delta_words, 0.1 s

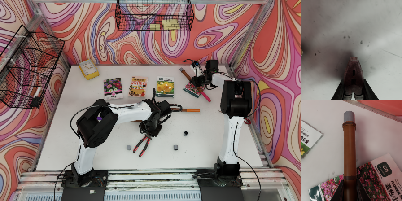R 273 819 716, -36 75 56, 86 4 50, 19. L 4 836 365, 0 100 1, 85 1 -53, 25. Camera 854, 1 82 57, 100 -1 0

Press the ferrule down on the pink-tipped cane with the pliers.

R right 21 down 5 away 7 tipaway 1 cw 3 tipright 3 close 19 L near 1 cw 1 close 25
